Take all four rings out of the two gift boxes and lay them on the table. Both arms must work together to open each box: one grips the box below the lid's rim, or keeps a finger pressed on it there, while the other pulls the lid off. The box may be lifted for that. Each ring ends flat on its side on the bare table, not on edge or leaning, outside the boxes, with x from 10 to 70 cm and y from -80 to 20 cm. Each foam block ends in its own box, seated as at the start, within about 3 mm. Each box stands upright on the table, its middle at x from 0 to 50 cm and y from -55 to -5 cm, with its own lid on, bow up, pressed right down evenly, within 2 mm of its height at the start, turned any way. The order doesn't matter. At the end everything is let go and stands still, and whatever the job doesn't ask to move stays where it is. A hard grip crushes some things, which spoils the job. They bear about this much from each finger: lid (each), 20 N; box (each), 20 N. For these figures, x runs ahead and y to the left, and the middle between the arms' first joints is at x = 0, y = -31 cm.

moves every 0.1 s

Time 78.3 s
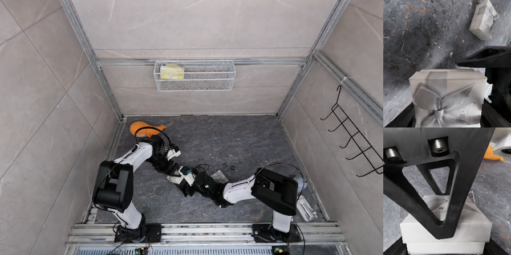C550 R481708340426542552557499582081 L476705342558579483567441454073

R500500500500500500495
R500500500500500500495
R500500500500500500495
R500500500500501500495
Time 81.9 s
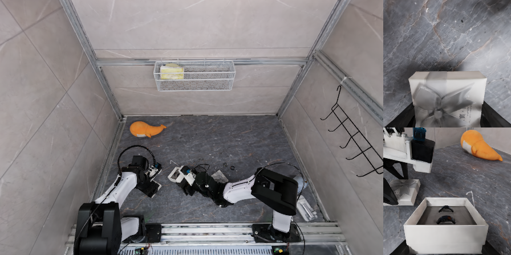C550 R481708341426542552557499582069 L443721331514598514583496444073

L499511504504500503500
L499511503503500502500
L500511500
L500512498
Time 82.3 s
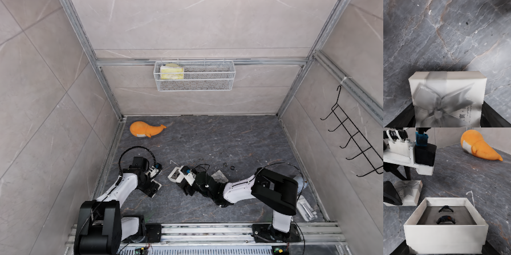C550 R481708341426542552557499582069 L442723332513598517583498444073

L500512498
L500510498
L500508498
L500506499
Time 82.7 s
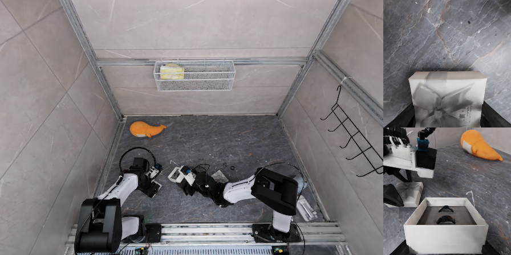C550 R481708341426542552557499582069 L442725332513598517583498444073

L500506498501500501515
L500506496500500501515
L500505496500500501509
L500504497
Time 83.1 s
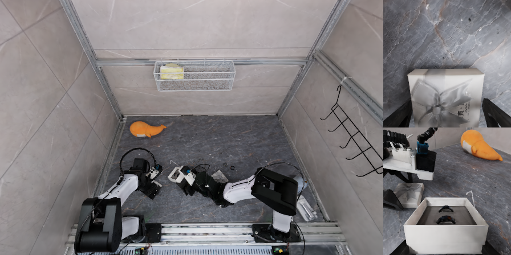C550 R481708341426542552557499582069 L442726332513598517583499444087

hold
hold
hold
hold
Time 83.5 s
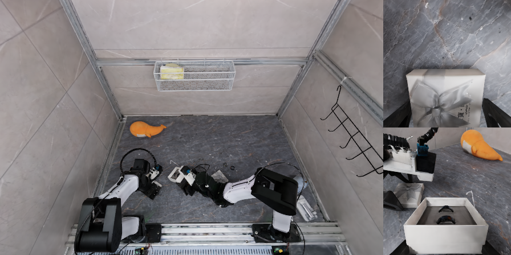C550 R481708341426542552557499582069 L442727332513598517583499444087

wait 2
L501479500499501499500
L502458501498501498500
L505440506495500493500
L508434508491500488500
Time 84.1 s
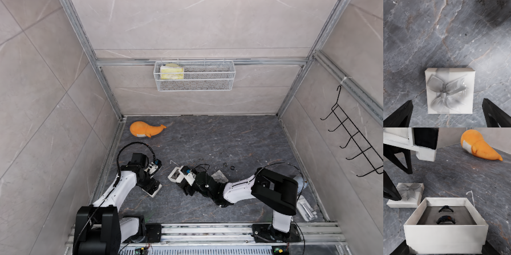C550 R481708341426542552557499582069 L443714336514597520583499444087

L517445503484501483477
L523456498479501480477
L534471498478502478464
L541479501479501477476
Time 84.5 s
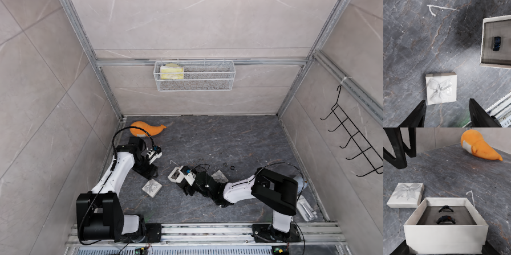C550 R481708341426542552557499582069 L448700341529595507581479445048

L533487498484501482487
L536491501486500483476
L535493504488499484477
L536494509488499484487
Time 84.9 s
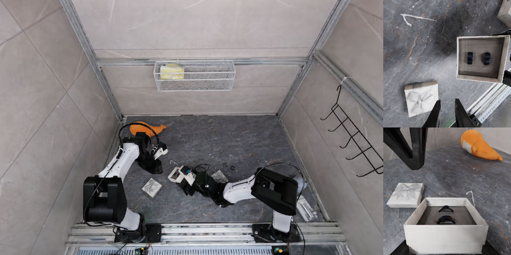C550 R481708341426542552557499582069 L458699343542591495576462448018

L527495507491498487500
L522497504493498490500
L520499501495498491500
L520501502495499492500
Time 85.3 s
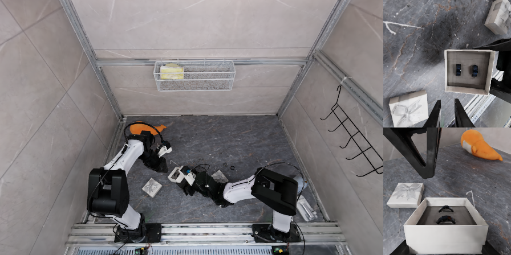C550 R481708341426542552557499582069 L464700344548587490574453451018

L518503503495499492500
L516504503495499493500
L514503503496499494500
L514503502497500494500
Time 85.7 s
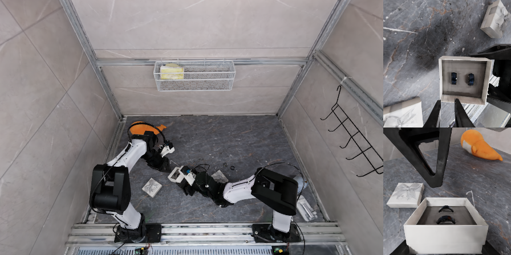C550 R481708341426542552557499582069 L467701345551585488573450453018

L513503501497500494500
L512503501496500494500
L509503499496499495500
L507502498496499496500
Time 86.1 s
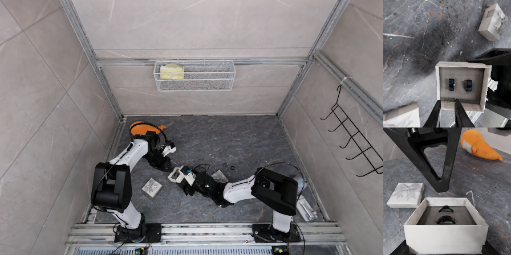C550 R481708341426542552557499582069 L469702346553584488572448453018

L506501498497500496500
L505500498497500496500
L505500498497500496500
L505500497497500497500
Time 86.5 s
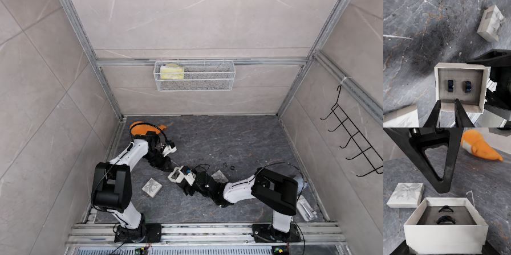C550 R481708341426542552557499582069 L470702346554583488571447454018

L504501497497500497500
L502501498497500498500
L501500498
hold
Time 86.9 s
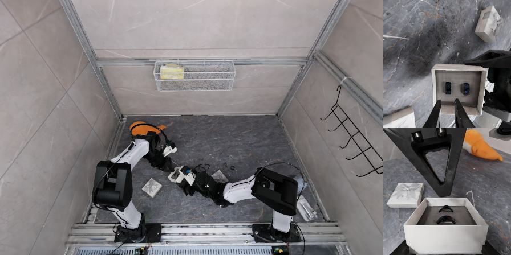C550 R481708341426542552557499582069 L471702345556582486570444455018

hold
hold
hold
hold
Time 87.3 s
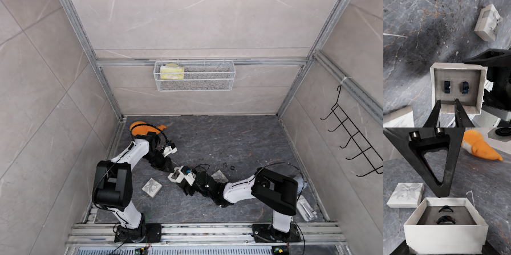C550 R481708341426542552557499582069 L471702345556581485570444456018

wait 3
L504504501501502500500
L508507501501503499500
L510510501500503499500
L510512501500503498500
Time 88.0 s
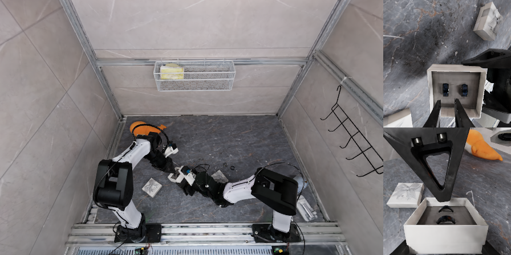C550 R481708341426542552557499582069 L473703344556581484569443454018

L508512500
L507511498
L507512496
L506512497
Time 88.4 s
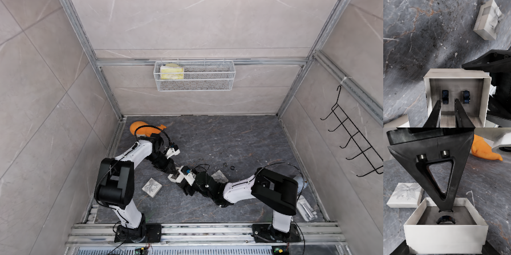C550 R481708341426542552557499582069 L474706344556581483568443453018

L505511498
L503508500
L503507500
L502506499
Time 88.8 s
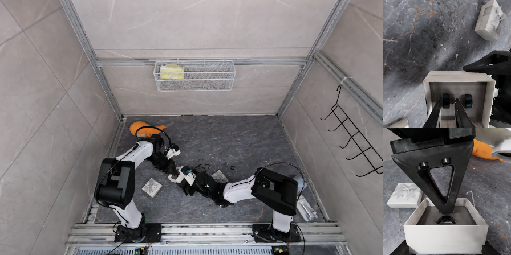C550 R481708341426542552557499582069 L475707344557581484567443453018

L502505499
L502505498
L502505498
L502505498
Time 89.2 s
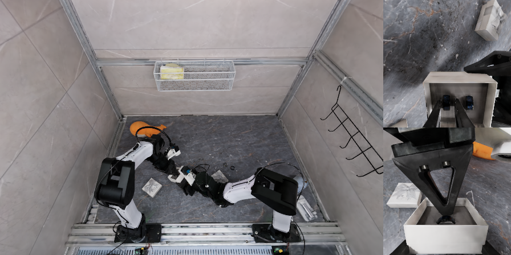C550 R481708341426542552557499582069 L475708344557581483567443453018

L501503499
hold
hold
hold
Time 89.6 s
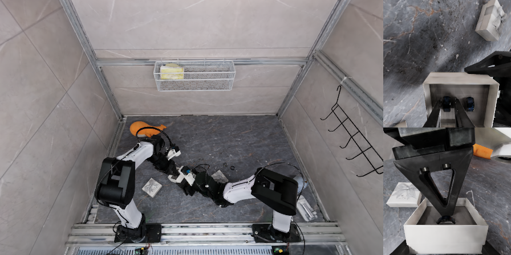C550 R481709341426543552557499582069 L475708344557580483567443453018

hold
L500500500500500500495
L500500499500500500495
L500500499500500501494
L500500500500500501495
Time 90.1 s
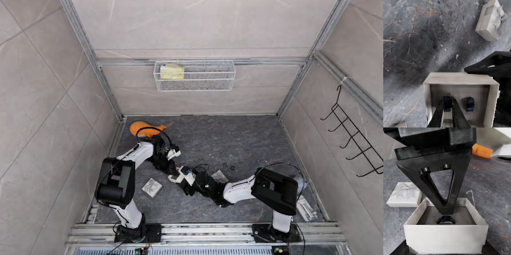C550 R481709341426543552557499582069 L475708344557581483568443453010

L500500500500500501495
L500499499500501500495
L501499499500501500495
L501499499500501500495
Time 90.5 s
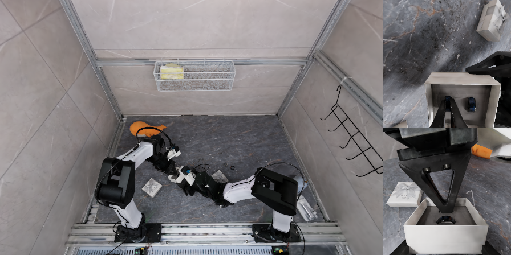C550 R481709341426543552557499582069 L475708344557581484568443454007

L501499499500501500507
hold
L498494501
L495490503
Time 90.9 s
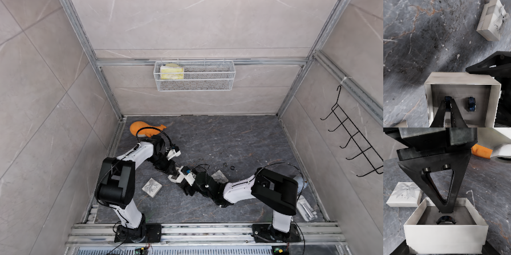C550 R481709341426543552557499582069 L475708344556581483568443453008

L485476514
L476463524499500499500
R501502500 L473471534499499497500
R501502499 L472488537498499496500
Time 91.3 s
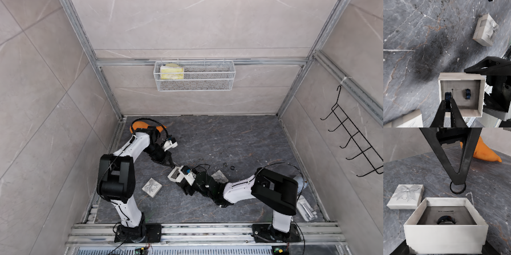C550 R481708341426541553558499582069 L470700353557581485567443453008

R501503499 L475506531495500496500
R501502499 L484520526493501494500
L492525526495501492500
L498526524496500491500
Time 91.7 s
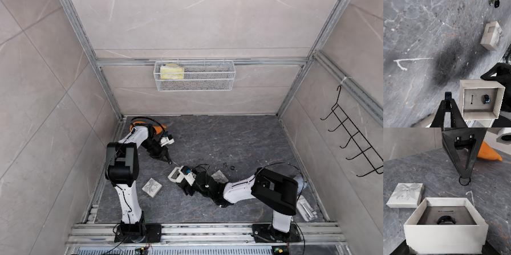C550 R481708341426542552558499582069 L466707362561576477564436457008

L505530519496499490500
L509532515497498489500
L513534514497497489500
L512529511500498491500
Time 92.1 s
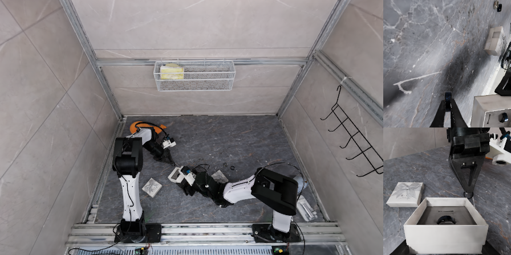C550 R481709341426543552557499582069 L469719364568568472558427464008

L509523507502498494500
L505514505503499497500
L502510504503499498500
L500507505
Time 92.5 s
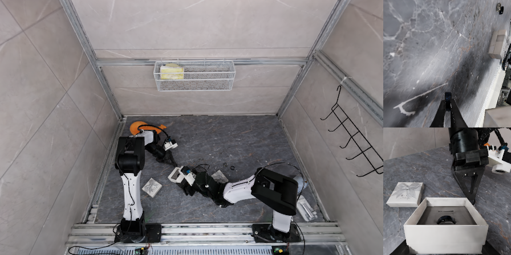C550 R481709341426543552557499582069 L472723365570566474556426462008

L498507503
L498506501499498499514
L498505500499498499512
L498505500499498499507
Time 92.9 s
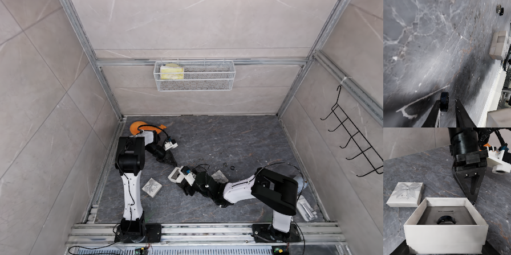C550 R481709341426543552557499582069 L472723366570566475555426461020

L497504500
L497503501
L498502501
L490498506
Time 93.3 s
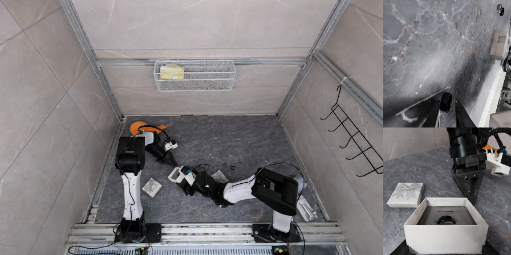C550 R481708341426543552557499582069 L472724366571566474555426462020

L482494512
L475477513503501506500
L472460510508502511500
L478445492508505514500
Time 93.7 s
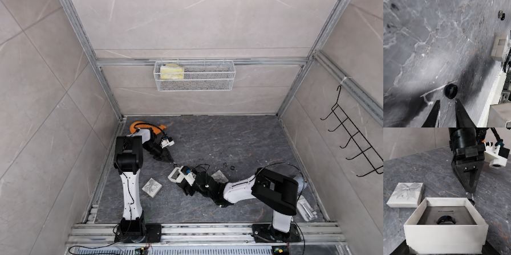C550 R481708341426543552557499582069 L467721369569568476558428462020

L482433480509506514500
L491432468508505512500
L500440457506505511500
L508460451502504509500
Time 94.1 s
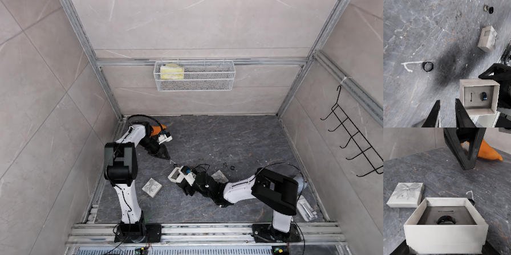C550 R481708341426543552557499582069 L465702362562576481563437454020

L515473455500503507500
L515483463500501506500
L509488475500500505500
L507494483502499505500
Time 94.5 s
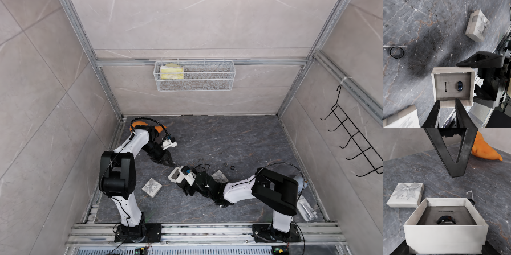C550 R481708341426543552557499582069 L471697350560577477563437454020

L506498488504499504500
L507500488504500504500
L506499492505500503500
L505498496506500503500
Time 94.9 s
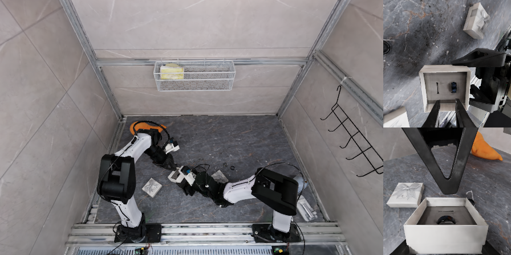C550 R481708341426543552557499582069 L474699345559577476564437456020

L503498497506500503500
L503497497506500503500
L503497497506500502500
L503497497506500502500
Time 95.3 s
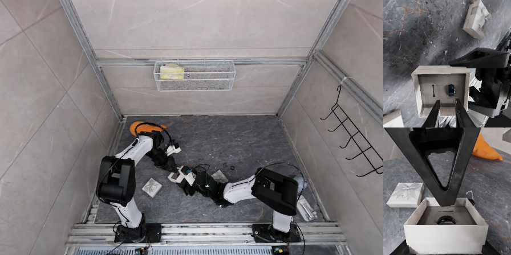C550 R481708341426543552557499582069 L476700343559578476565438456020

L502496499506501502500
L501494501506501502500
L499493503506501502500
L498493503506500502500
